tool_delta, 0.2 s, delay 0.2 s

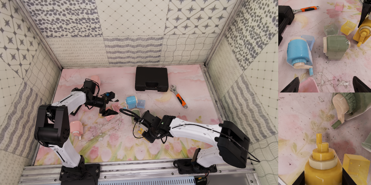R 52 832 271, -25 95 18, 58 0 82, 47. L -130 787 414, 85 53 2, 3 -1 -100, 80. Camera 906, 0 84 55, 100 0 0

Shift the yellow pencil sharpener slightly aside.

R544457484504503490482 L500500500
